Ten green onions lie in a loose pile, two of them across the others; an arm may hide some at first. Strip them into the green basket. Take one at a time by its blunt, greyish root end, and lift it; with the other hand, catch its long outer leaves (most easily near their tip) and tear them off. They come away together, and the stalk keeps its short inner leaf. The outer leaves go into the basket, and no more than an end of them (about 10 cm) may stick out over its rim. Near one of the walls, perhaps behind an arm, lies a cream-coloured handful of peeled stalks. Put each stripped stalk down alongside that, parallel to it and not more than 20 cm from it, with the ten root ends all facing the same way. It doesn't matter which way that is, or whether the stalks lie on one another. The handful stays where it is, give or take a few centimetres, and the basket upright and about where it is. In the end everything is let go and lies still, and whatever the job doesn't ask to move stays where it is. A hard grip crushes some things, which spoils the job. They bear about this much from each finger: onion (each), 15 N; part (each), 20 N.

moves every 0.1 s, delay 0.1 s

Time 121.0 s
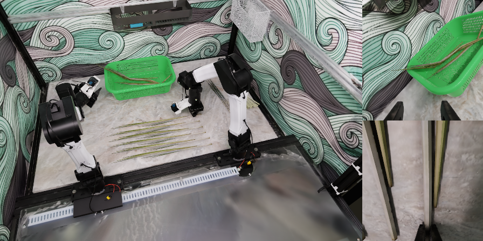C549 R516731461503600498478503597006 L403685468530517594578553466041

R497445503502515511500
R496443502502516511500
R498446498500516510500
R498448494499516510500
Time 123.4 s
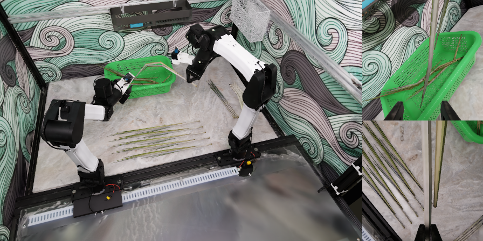C549 R508668456466593512541503591006 L438684472530520593576554464041

R498495501 L511487505503500498500
R497498502 L510487505
R498500502 L507488504
R498501502 L505488503
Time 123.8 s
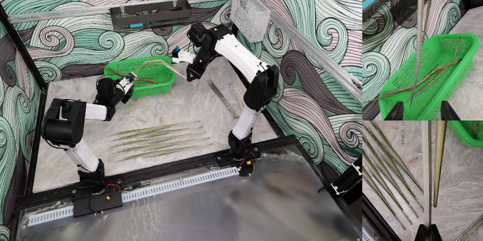C549 R508666456464592514541502591006 L440683472530520593576554464041

R498501502 L504488503
R499501502 L504488503
L504488503
L504488503
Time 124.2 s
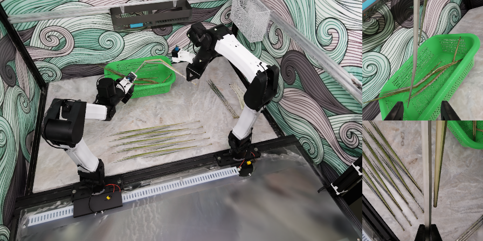C549 R507666456464592515541501591006 L441683473529520593576554464041

L504490502
L503494501
L501496500
L500497500
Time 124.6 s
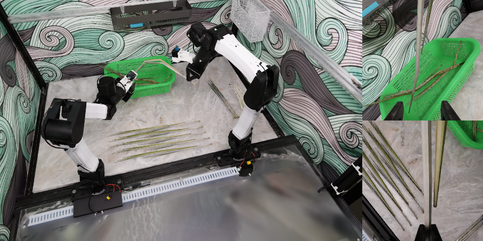C549 R507666456464592515541501591006 L442681473530519594577554465041

L500497500
L500497500
L500497500
L500497500
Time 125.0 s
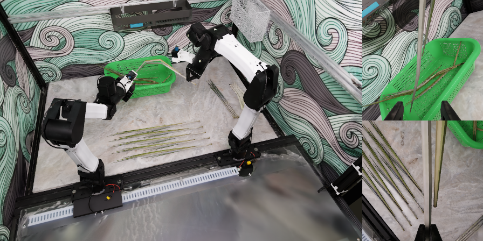C549 R507666456464592514541502591006 L442681473530518594577554465041

L500498500
L500498500
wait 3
L504498514
L509498528
L510500531
L512507533
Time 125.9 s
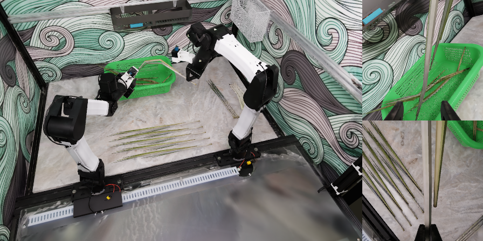C549 R507666456464592514541502591006 L443678478530516594577554466041

L512509534497499501500
L511509530497499501500
L506511518496499501500
L501515505495499501500
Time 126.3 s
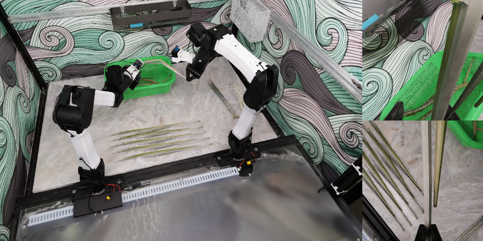C549 R507666456464592514541502591006 L448676490530514594577555467041

L499516500495500501464
L500516500495500501464
L500516500495500501482
L500516500495500501500
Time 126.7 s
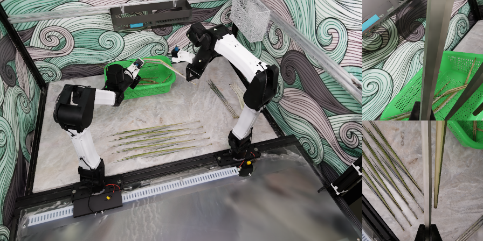C549 R507666456464592514541502591006 L448676490530514594577555468003

L500515500495500501500
L499512500496500501500
R503504501500501500500 L498498506501500508500
R506508503500502499500 L497484511505500515500
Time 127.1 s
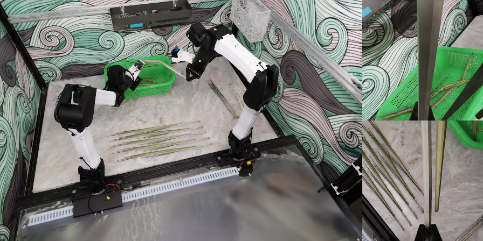C549 R507666456464592514541502591006 L448680490530518594576555465002

R509512505 L496471517509500521500
R512516505499503499500 L495465518512500524500
R512515505 L495466518512500526500
R511512504501503500500 L493471517510500528500
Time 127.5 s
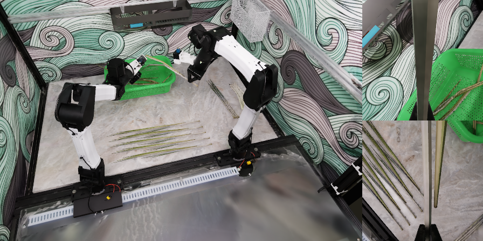C549 R510671458466593513543503590006 L448669495528513595563572471002

R511511504502503500500 L492473518510499528500
R512511503501503500500 L490472518510498528500
R514513503500503499500 L488470519511498528500
R515515503499503498500 L486469520511497528500
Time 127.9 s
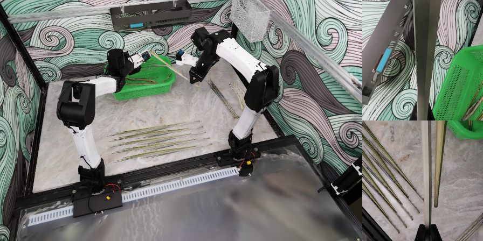C549 R512674461465592516546502589006 L449661501527511596542588478002

R516516501499503497500 L484466520512497527500
R517517499499503497500 L484465520512497527500
R515514501500503498500 L488467518511498528500
R514512504501503499500 L492471517510499528500
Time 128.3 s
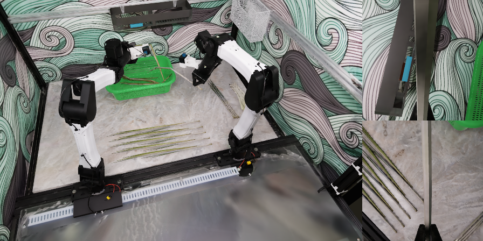C549 R516679462468593514549503587006 L446650507524504597519598491002

R524511504 L494484515504496522500
R535511503 L494496514499492516500
R544509501 L494506513495489512500
R531505498502497500500 L495508510495490508500
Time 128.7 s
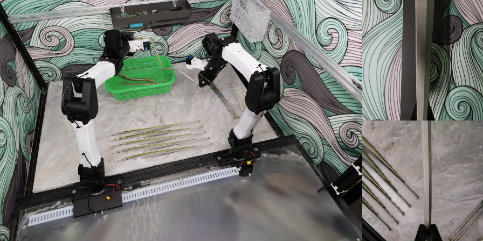C549 R524682464469594516553503585006 L444645512519504598503600495002

R529510498499500499500 L498511509493488507500
R529515498497504498500 L498511510491486507500
R526515497496506498500 L498507509493488506500
R526517500495511497500 L499517511492487507500
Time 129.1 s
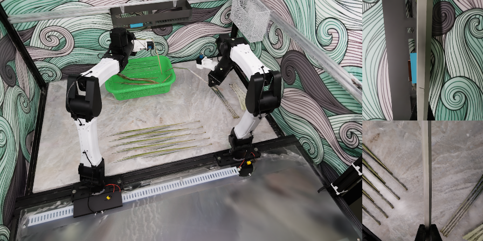C549 R535684467470594518556502583006 L445648515508512599498599488002

R524518503494515496500 L500527513491486508500
R526520505493518495500 L503538516490488508500
R527522507493521494500 L505544516490490508500
R524522506493519494500 L503541513491492507500
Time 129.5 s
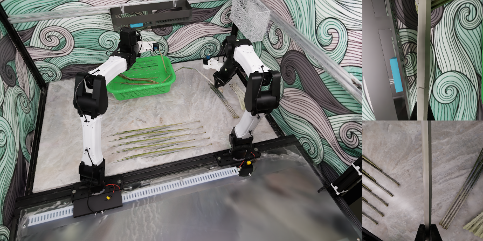C549 R542687469475595518567503574006 L447657520496521598493597479002

R524522505493520494500 L495536512493493507500
R525522506493520494500 L489532511494494506500
R525521506493520494500 L486528509495494506500
R524522505493520494500 L478526507495495506500
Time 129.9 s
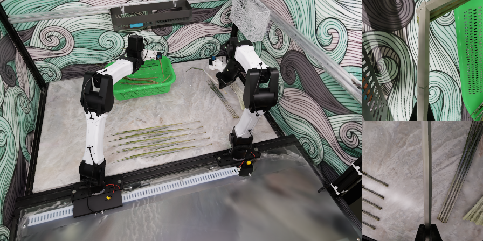C549 R549693472482597517580504560006 L447674524488531594487594467002

R524523504493520494500 L469525506495494506500
R523522503493519494500 L462522505495494506500
R524528500493518494500 L459528503494494506500
R523533498493516494500 L462536501492495506500
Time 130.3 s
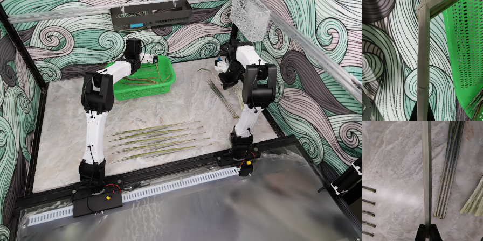C549 R556698475489598515589503545006 L437679525481534592485592463002

R522535496493514494500 L467540500491496506500
R519539493493510494500 L471542501491496506500
R515543490493507495500 L474542501492496506500
R513545486493504495500 L475541500492496506500
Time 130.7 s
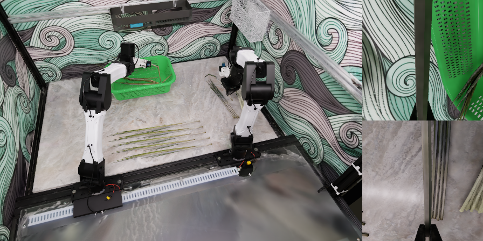C549 R560709474493599509593503536006 L428690526475541588483588455002

R511536488495503495500 L480533500494497505500
R509531490496503496500 L482528500495497505500
R508527492497502496500 L485524500496498504500
R508527490496502496500 L486522500496498504500
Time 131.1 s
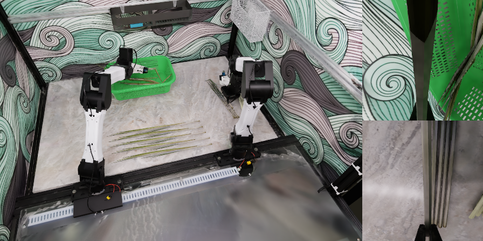C549 R562718471495600505594503535006 L424698526472545585481584449002

R508525489496502496500 L487521500497498504500
R507520489496502497500 L488519501497498503500
R507517490496502497500 L489516501498498503500
R507516490496502497500 L490513501498498502500
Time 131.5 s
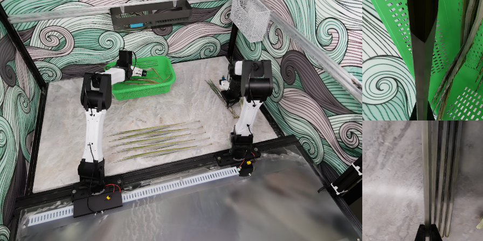C549 R562723470496600504594502535006 L421703526469547583480582446002

R506516488496501497500 L490511501499498502500
R506516487495501497500 L491509501
R506516487495501497500 L490509501499499502500
R506513488496501497500 L491507501
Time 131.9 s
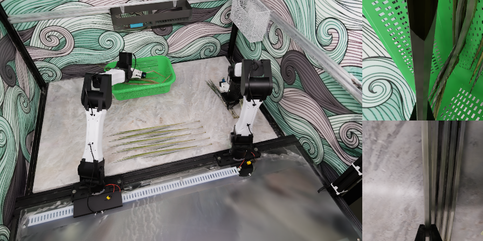C549 R563726470497600503594502534006 L420706526468548581480581444002

R506510488496501497500 L493506501
R506508489496501497500 L495504501
R505507489496501497500 L496504501
R505507489496501497500 L496503501
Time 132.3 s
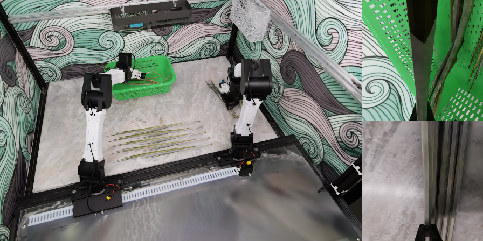C549 R563727470497600503594502534006 L419706526467549581479580444002

R505507489496501497500 L496503501
R504506490496501498500 L496503501
R503504493497501499500 L496503501
R502502495 L498502500
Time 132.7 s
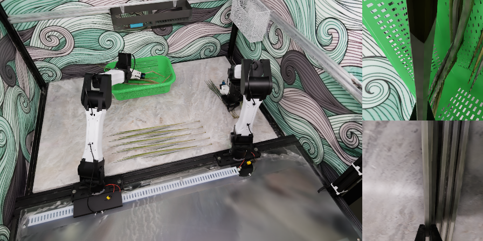C549 R564729468499600501594501534006 L418707526467548581479580444002

R501500496 L499501500
R500500497
R500499498
hold
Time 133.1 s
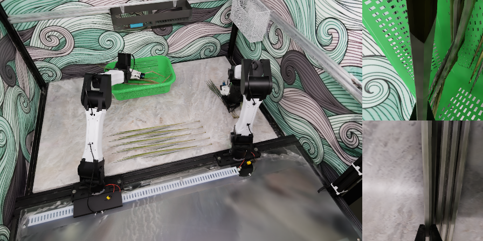C549 R564729467499600500594501534006 L418707527467548581479580444002

hold
hold
hold
hold
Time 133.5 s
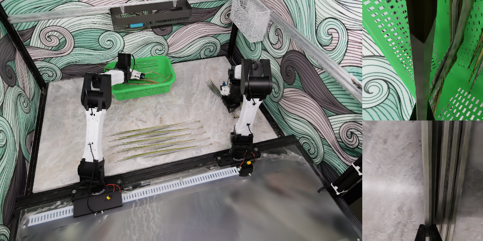C549 R564729467499600499594501533006 L418707526467548581479580444002

hold
R499499501501500500513 L500500500500500500528
R499499501501500500513 L500500500500500500528
R499499501501500500508 L500500500500500500516
hold
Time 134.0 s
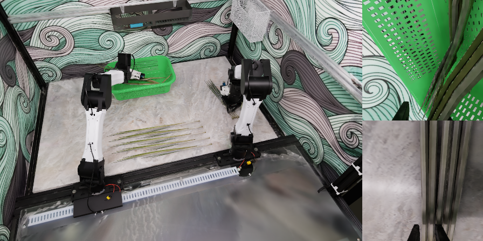C549 R564729467499600499594501533018 L418707526467548581479580444029

hold
hold
R500487501500493500500 L504488491502500493500
R500475501500485500500 L508477482504501485500
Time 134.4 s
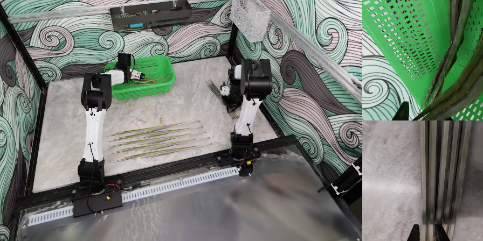C549 R564729467499600499594501534018 L418708526467548581479580444029

R496465501501478499500 L511462476506502479500
R492459501501474499500 L513437477511503474500
R482468494500472499514 L512422480515503471500
R473478489498471499514 L512424479514503470500
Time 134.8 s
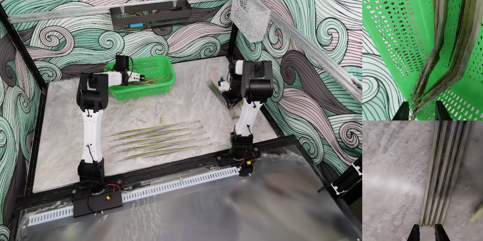C549 R562719468500600502585499552025 L420702518477552582494583445029

R467489485497471499508 L507440474512503470513
R466493487497472499500 L504454468509504471513
R466495489499473499500 L499468462508505471507
R465496490500474499500 L495470461510505471500
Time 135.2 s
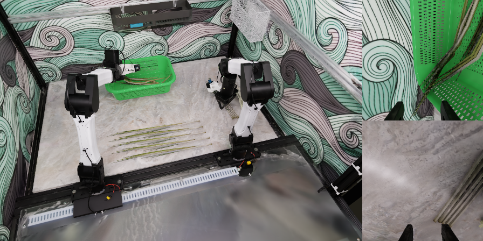C549 R552717464500600499569501572032 L419692509489551585514586451041

R465496491500474499500 L493470462512505470500
R466497490500474499500 L494469464514505470500
R467498491500475500500 L495468465515506470500
R466498492500475500500 L496469465516506471500
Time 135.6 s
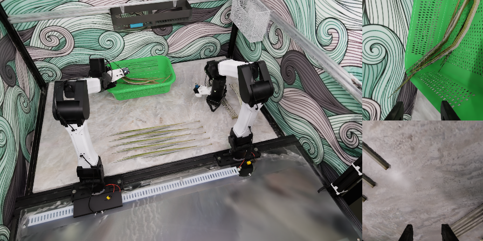C549 R538717459501600499544501590032 L412692494503548587540580454041

R465499493500474499500 L495469465516507471500
R463499493500474499500 L496469465516507472500
R464501493499474499500 L496469464516508472500
R465501493499475499500 L497469464516508473500
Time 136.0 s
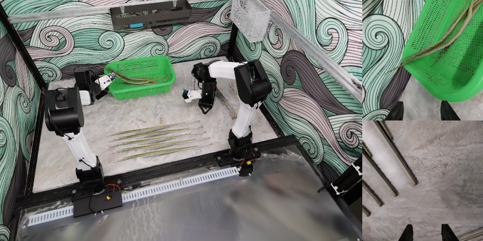C549 R526717456501600499519500598032 L405693481514539591561569461041

R476501497499482499500 L502469476514508480500
R479502497500484499500 L504470480513508483500
R481503497500485499500 L504470481512507485500
R479503497500485499500 L502475478511507485500
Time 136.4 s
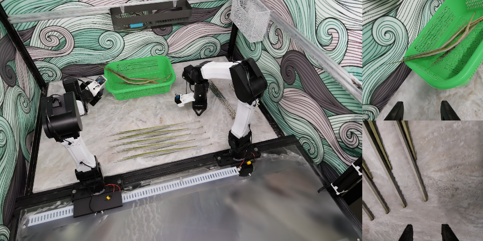C549 R519717453502600499502501600032 L402691473523528593573559464041

R480503499500486500500 L500476481510506488500
R485506502500488500500 L504476489509506492500
R489508503500489500500 L508477494507505496500
R491510503500489500500 L509479497506504498500
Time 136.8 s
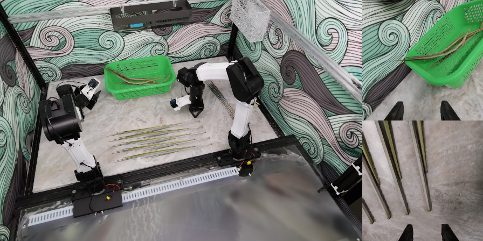C549 R515719452503600499492501600032 L400690469526522594578552466041

R491510503500489500500 L507482497505504499500
R492511502500490500500 L507484497504503500500
R493512500500490500500 L506485497504503500500
R495513499499491499500 L505487498503502500500
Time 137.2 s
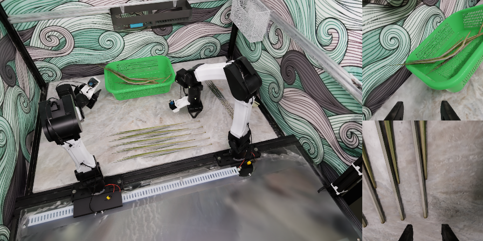C549 R513720453502600500484501599032 L401687469528520594578552466041

R497511498499493499500 L503493499
R498509499499494499500 L502498500
R498507499499496499500
R498506498499496499500
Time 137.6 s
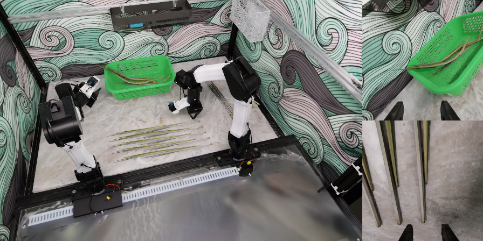C549 R513722453502600500480500598032 L402685468529517594578553466041

R499506498499497498500
R499506498498497498500
R500505498498498498500
R500503499
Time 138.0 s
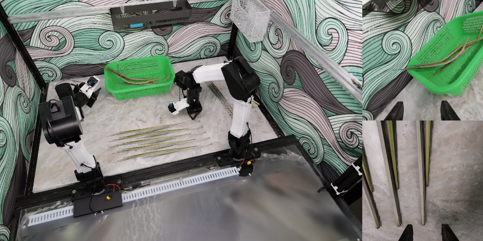C549 R512723453503600500478501598032 L402685468529517594578553466041

hold
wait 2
R499505500
R499510500500499500500
R499514500
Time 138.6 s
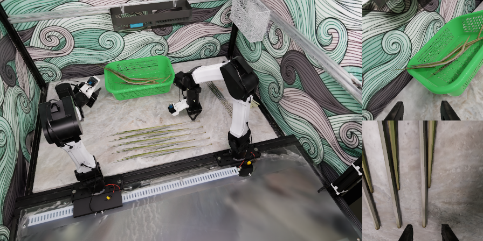C549 R512724452503600499477502597032 L402685468530518594578553466041

R500512499
R500511499
R499509500
R500511500
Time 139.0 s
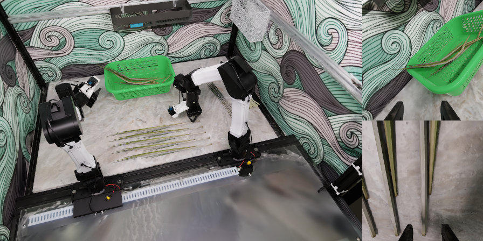C549 R512727452504600499476502597032 L402685468530518594578553465041

R500512499500499501500
R500512499
R500509500
R499506500
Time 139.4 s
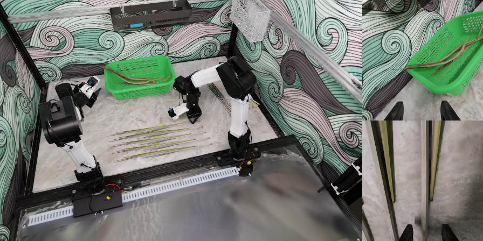C549 R512730452503600499475502597032 L402685468529518594578553466041

R500504500
R501503499
R501503498
R501503498
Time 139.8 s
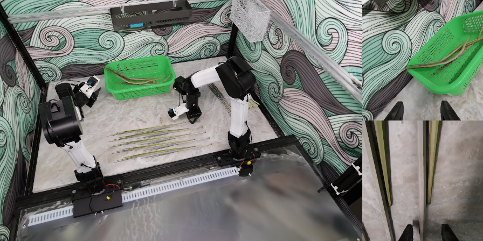C549 R512731452503600500475501597032 L402685468529518594578553466041

R501502498
hold
hold
hold
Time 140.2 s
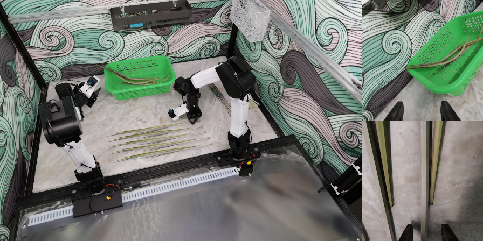C549 R512731452503600499475501597032 L402685468529518594578553466041

hold
R500500500500500500475
R500500500500500500475
R500500500500500500489
hold
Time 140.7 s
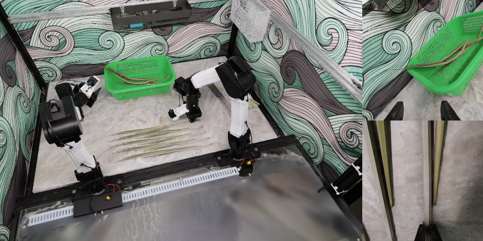C549 R512731452503600499475501597006 L402685468529518594578553466041

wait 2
R500485500500505503500
R499470500500509506500
R499457500501512508500
R497446502502515510500
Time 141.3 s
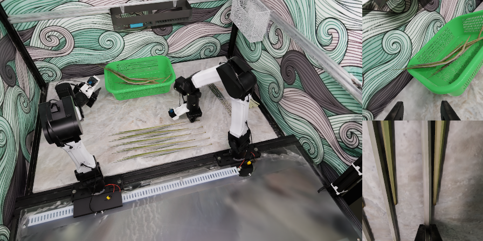C549 R513727451501600498479502598006 L402685468529518594578553466041

R496442502502516511500
R497445500500516511500
R499447498499516510500
R499447498499516510500
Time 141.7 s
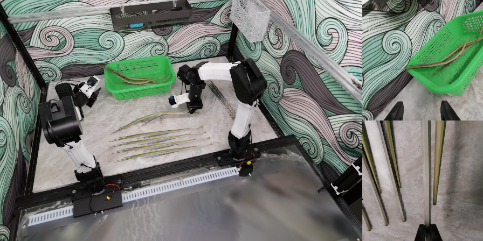C549 R511714453491600502492497600006 L402685468529518594578553466041

R498446498499516510500
R497445499500516511500 L514499501
R496444499500517511500 L527497503
R496446499500517511500 L537496504
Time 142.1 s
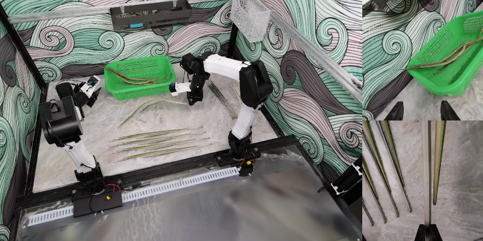C549 R510698454481598504508497600006 L406683469530517594577554466041

R496446499500517511500 L538500504
R496445499500517511500 L535505504498497498500
R496445500500517511500 L533508503496496498500
R496444500501517512500 L532508503496496498500
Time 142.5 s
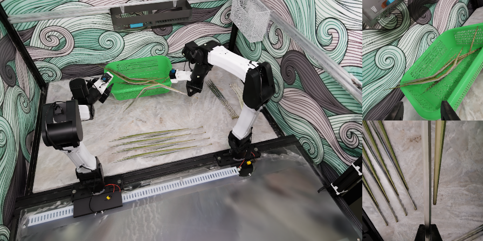C549 R508683455474596508523498597006 L421680471533516593575556464041

R496446500501517512500 L531505503497495498500
R497450499501516511500 L528505503497495498500
R498460499500512509500 L518505503497495498500
R500473498500508506500 L513504504498495498500
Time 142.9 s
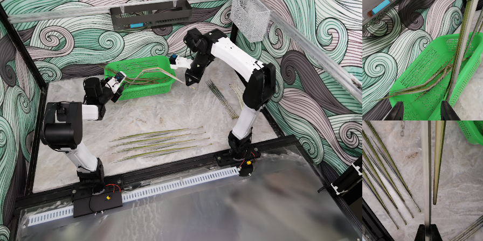C549 R506670456467593513536500593006 L433680471533517593575555463041

R501484497500505504500 L511502504498496499500
R501490499500504503500 L513501505499497499500
R500490500501503503500 L513502504499497499500
R500489501502502504500 L510504504498497499500
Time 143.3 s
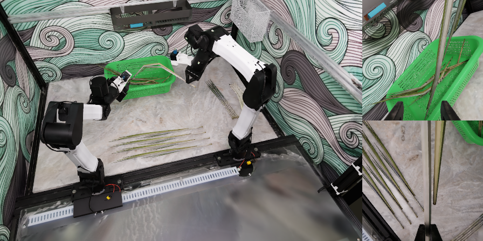C549 R507669455467594512539502592006 L436679472532517593575555465041

R499489501503502504500 L508505504498498499500
R499490501503501503500 L506506505498498498500
R499490501503501503500 L507507504497498498500
R499491501503500503500 L508508504497499499500
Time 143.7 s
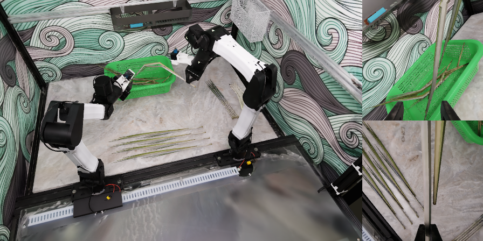C549 R507668455466593513540502591006 L440678472530516594576556466041

R500495501 L507508504497499499500
R500498501 L504509504497499499500
R499500502 L502511503497499499500
R499501502 L501511503497499499500
